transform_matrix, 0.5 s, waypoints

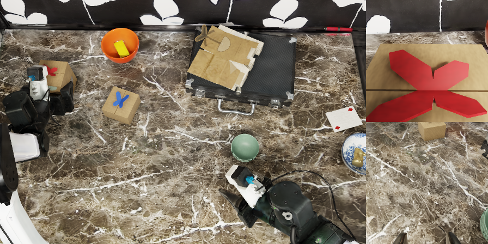R 201 -92 110, 55 68 -48, 78 -63 -1, 36. L 509 379 43, 93 -9 -35, -10 -100 1, 83. Camera -1 -3 939, 40 2 -92, 1 -100 -2
right matrix: 0.308 0.777 0.549 0.201 0.373 -0.629 0.682 -0.092 0.876 -0.005 -0.483 0.110; gripper: 0.036
left matrix: 0.350 -0.097 0.932 0.509 -0.023 -0.995 -0.095 0.379 0.936 0.012 -0.351 0.043; gripper: 0.083

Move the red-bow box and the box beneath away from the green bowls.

right matrix: 0.307 0.778 0.549 0.202 0.374 -0.629 0.682 -0.092 0.875 -0.004 -0.483 0.110
left matrix: 0.364 -0.077 0.928 0.506 -0.016 -0.997 -0.076 0.383 0.931 0.013 -0.364 0.040; gripper: 0.093
